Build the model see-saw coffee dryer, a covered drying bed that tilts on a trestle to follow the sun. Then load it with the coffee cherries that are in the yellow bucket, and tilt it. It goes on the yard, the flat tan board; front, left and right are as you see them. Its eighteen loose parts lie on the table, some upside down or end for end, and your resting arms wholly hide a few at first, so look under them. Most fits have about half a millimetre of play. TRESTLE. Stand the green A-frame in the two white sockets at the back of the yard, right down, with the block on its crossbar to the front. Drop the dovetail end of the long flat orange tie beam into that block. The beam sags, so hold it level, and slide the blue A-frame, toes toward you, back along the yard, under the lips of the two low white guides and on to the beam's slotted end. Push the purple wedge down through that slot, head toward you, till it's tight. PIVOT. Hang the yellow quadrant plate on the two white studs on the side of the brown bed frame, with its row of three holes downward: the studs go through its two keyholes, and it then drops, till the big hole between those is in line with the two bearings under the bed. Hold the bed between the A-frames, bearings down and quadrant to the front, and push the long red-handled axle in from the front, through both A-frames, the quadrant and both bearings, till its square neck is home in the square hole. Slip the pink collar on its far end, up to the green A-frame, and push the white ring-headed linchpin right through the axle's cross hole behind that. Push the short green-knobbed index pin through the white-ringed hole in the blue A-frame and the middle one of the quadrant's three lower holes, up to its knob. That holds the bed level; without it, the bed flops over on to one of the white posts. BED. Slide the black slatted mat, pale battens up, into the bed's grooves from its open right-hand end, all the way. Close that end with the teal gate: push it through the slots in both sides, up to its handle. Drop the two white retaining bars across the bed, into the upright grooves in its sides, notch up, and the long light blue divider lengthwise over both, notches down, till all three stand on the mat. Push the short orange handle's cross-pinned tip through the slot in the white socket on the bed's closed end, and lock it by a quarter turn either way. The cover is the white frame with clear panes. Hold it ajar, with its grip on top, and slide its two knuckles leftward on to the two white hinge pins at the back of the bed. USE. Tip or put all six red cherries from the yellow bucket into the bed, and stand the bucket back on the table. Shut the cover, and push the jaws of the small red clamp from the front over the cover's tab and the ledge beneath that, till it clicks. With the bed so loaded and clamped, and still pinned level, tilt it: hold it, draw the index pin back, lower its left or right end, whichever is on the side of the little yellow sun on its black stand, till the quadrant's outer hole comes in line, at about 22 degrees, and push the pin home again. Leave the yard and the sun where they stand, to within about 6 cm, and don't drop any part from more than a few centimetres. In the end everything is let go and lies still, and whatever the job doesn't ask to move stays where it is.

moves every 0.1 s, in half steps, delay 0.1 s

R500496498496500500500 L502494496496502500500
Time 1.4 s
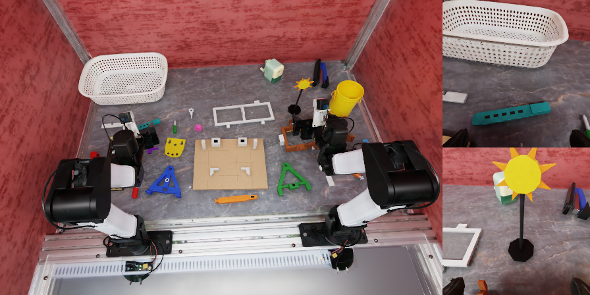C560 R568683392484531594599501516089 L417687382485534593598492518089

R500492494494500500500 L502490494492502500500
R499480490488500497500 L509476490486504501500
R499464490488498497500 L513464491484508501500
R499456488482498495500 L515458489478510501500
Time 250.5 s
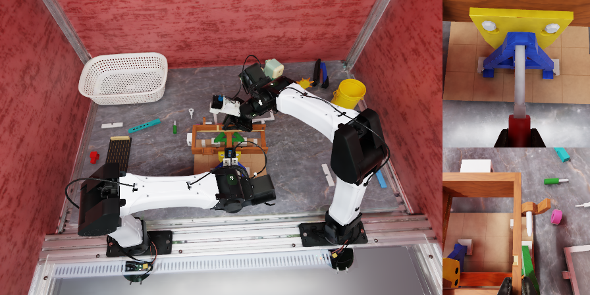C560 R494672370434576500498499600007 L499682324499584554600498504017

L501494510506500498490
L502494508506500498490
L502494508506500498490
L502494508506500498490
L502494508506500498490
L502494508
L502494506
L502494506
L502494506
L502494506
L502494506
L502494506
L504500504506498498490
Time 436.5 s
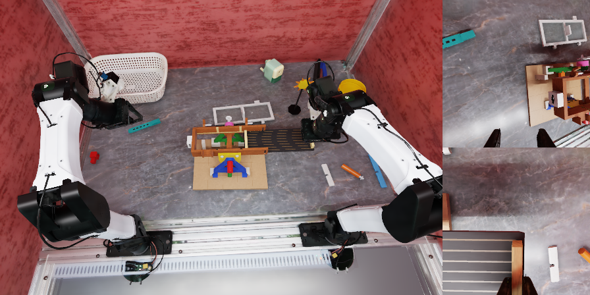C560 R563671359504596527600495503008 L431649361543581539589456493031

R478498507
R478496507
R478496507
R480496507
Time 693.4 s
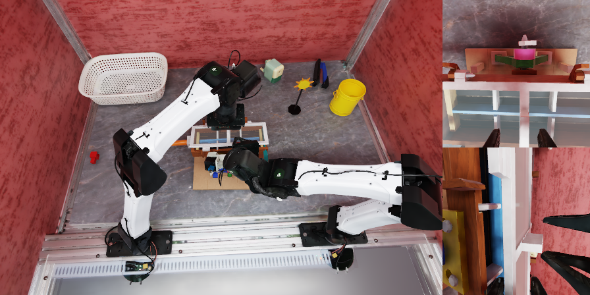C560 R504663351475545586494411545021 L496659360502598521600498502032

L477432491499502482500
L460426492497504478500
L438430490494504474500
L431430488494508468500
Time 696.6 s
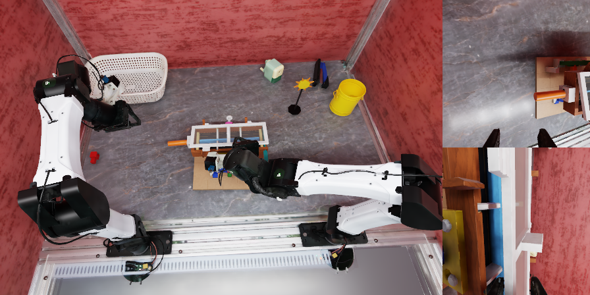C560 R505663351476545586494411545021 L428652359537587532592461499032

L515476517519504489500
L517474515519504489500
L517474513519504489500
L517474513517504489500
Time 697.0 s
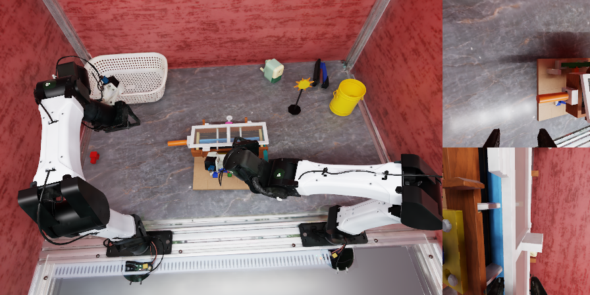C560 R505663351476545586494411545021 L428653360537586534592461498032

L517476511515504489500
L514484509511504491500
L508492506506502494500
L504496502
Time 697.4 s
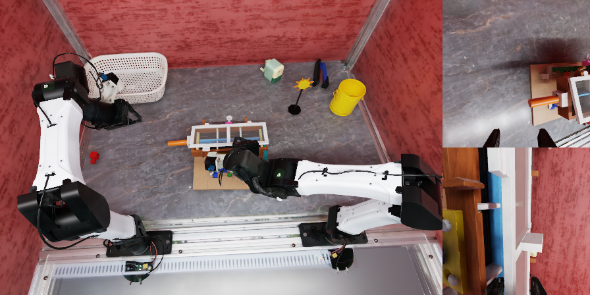C560 R505663351476545586494411545021 L430650361541583539590458494032

hold
hold
hold
hold
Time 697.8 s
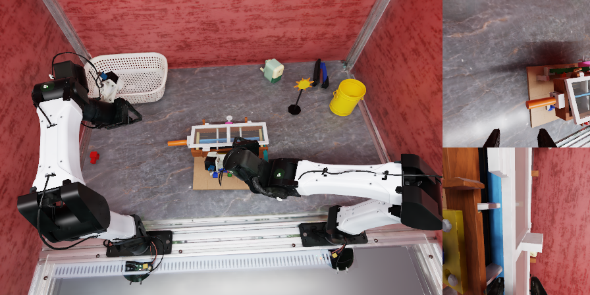C560 R505663351476545586494411545021 L430649361542582540590457493032

hold
R498498502500500498500
R498498502
R498496502
R500494502496498498500
R500492504
R500490506492498498500
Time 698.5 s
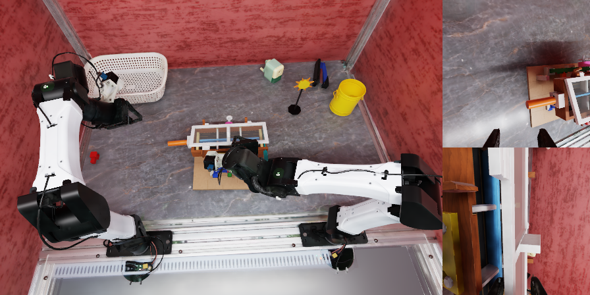C560 R504661351476544586495411544021 L430649361542582540590457493032

R500490506490498497500
R500490506486498495500
R500490506484496495500
R500492508482496495500
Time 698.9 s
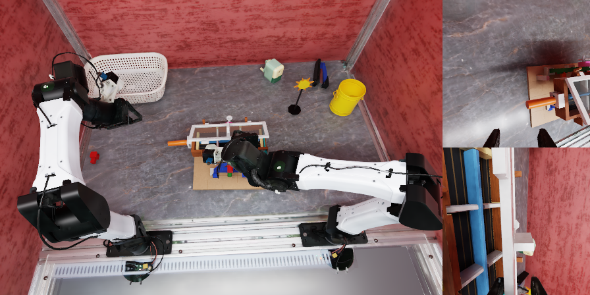C560 R504657353477546586496411546021 L430649361542582540590457493032

R500494508480496497500
R499494512478496497500
R499494514476496497500
R499494518474496496500
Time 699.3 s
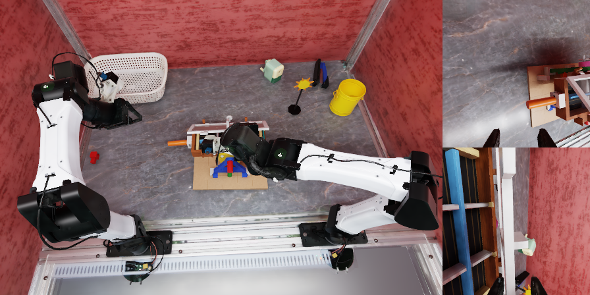C560 R504652357478550583496414551021 L430649361542582540590457493032

R497496520474494496500
R497502522474494496500
R497504522472494494500
R497508524472492494507
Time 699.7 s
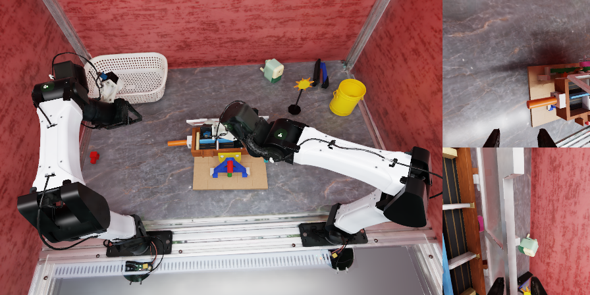C560 R503647363478556580498418557021 L430650361542582540590457494032

R497512524472492494507
R499518522472490494507
R497522522470490494500
R497526522470490494506
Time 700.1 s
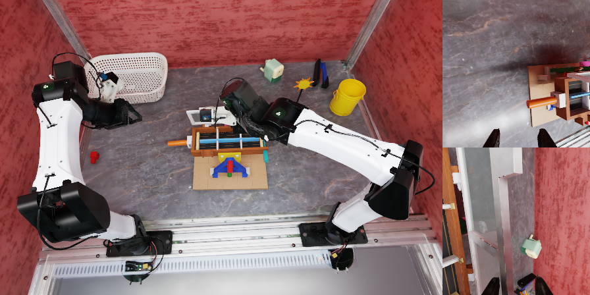C560 R503645370479563575499423564029 L430650361542582539590457494032

R495528520472490494505
R495532514472490494507
R495534510474490494505
R496532500478490497500
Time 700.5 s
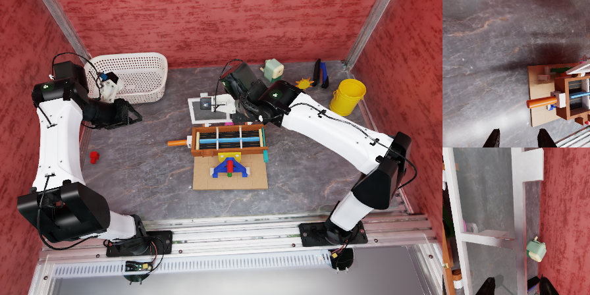C560 R503645377479569569498429570037 L430650361542582539590457494032

R498532498478492497505
R496530498480492497505
R494528500482492497500
R496530498482492497500
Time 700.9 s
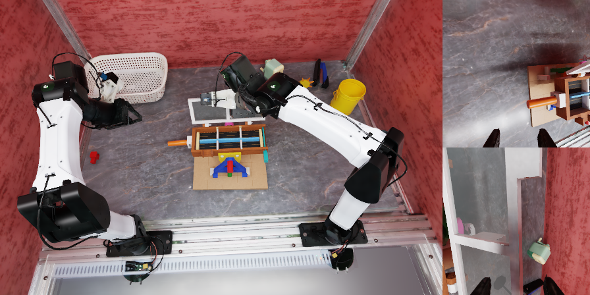C560 R503646380480572566497432574043 L430650361542582539590457494032

R498532498482492497500
R496528496482494499500
R496528494484494499507
R496528494484494499507
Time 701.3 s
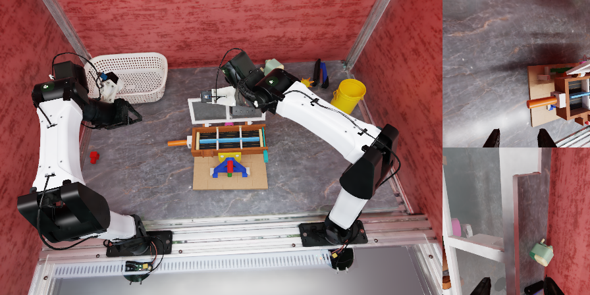C560 R503648382480575563497435576045 L430650361542582539590457494032

R496526492484494499505
R496524492486494499500
R497522488486494499500
R497522486488494497500
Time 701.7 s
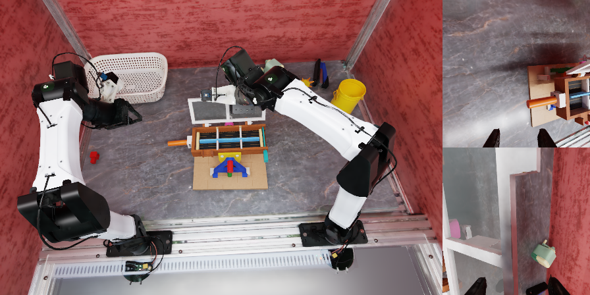C560 R503648383480576562497436577051 L430650361542582539590457494032

R497522488488494497500
R497522488488494497500
R499518488490494499500
R498512492494496500500
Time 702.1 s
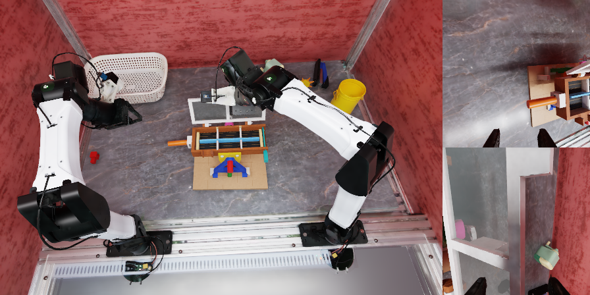C560 R503650382479577560496438579051 L430650361542582539590457494032

R500504494
R500504496
R502502498
hold
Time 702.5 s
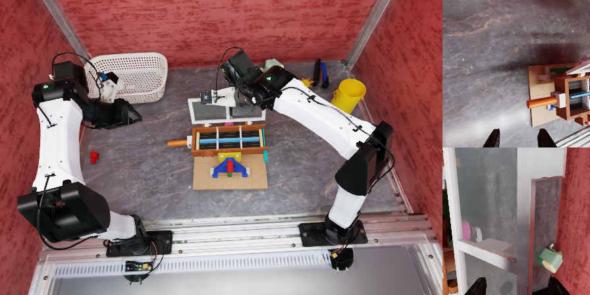C560 R503651381478579557495440580051 L430650361542582539590457494032

hold
hold
hold
hold
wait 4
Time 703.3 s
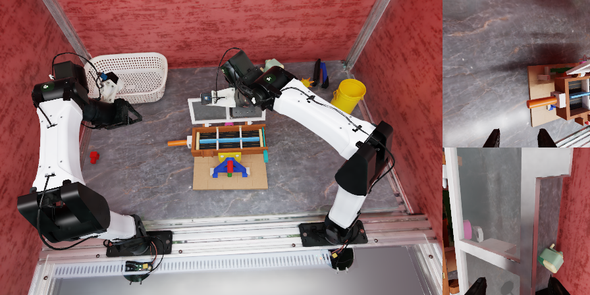C560 R503651381479579557494441580051 L430650361542582539590457494032

hold
R503486490
R503476480
R508462472
R512448469
R514434469501506510500
R516424475501514518500
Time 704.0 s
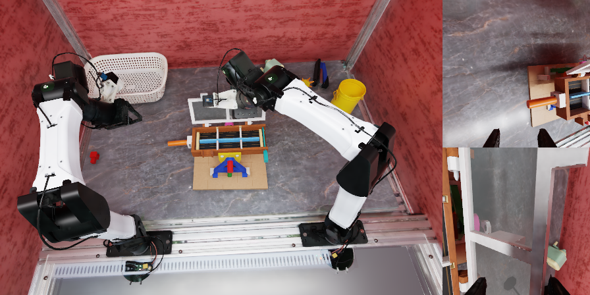C560 R505651378480581555493443582051 L430650361542582539590457494032

R523430485496528530484
R527440492490538539484
R532450500483548547491
R536452508481556555500
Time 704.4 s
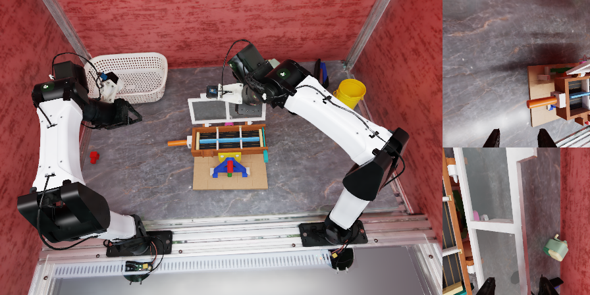C560 R508643377478580556508445583035 L430650361542582539590457494032

R535454512478564561500
R535454510476568565500
R537456512474572565500
R537458514474574565500
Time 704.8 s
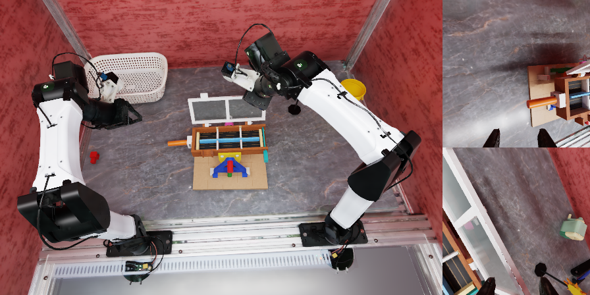C560 R515640380476581554546460579035 L430650361542582539590457494032

R539462516474574565500
R541466516472574564500
R543468519472576562500
R543470519472576560500
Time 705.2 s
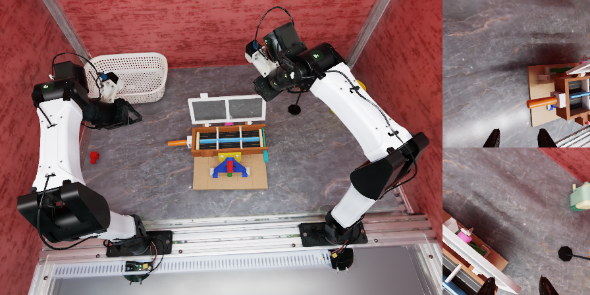C560 R524639384475582552580487559035 L430650361542582539590457494032

R543474521472576558500
R545480521470576558500
R549488525471578556500
R548494527469578554500
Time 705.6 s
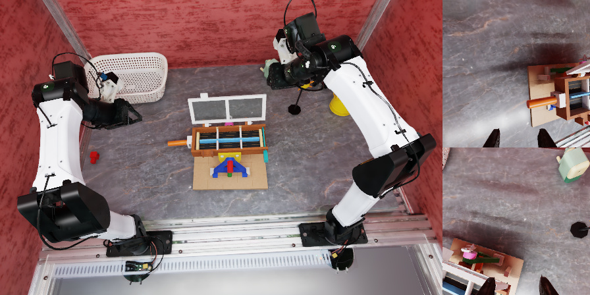C560 R532637388474582551595512529035 L430650361542582539590457494032

R548502531467578552500
R550508533467576552500
R554516533465578550500
R558520533465578550500
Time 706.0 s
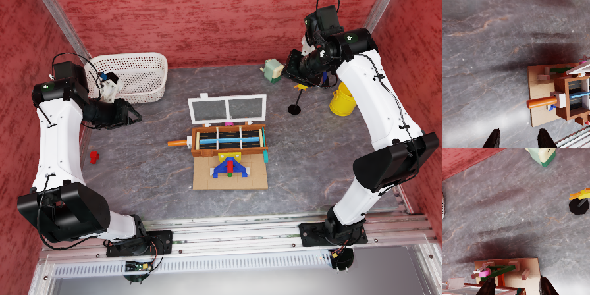C560 R544637393475583549591538482035 L430650361542582539590457494032

R560520534467578548500
R562522534467578548500
R566526534467578546500
R568528534467580546500
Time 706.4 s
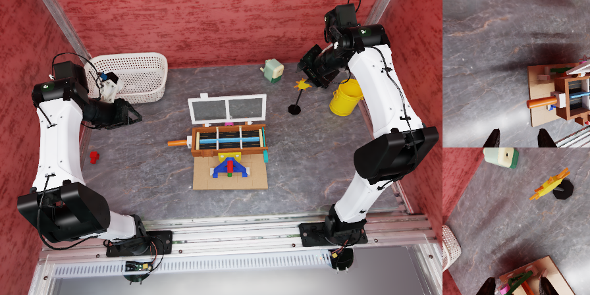C560 R554641397475585546569548447035 L430650361542582539590457494032

R574534532465580546500
R578536531465580546500
R582540529465580544500
R585544527465578544500
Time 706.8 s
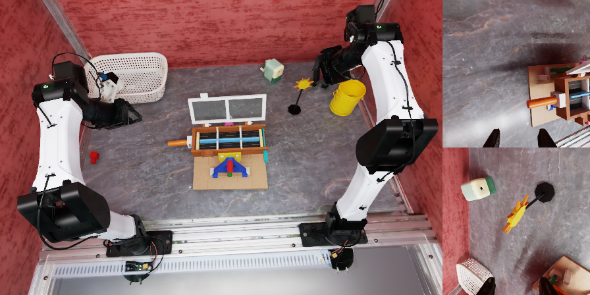C560 R571647403475588541525547416035 L430650361542582539590457494032

R589550523465578544500
R593554522465578544500
R595560516467576542500
R593560514467572542500
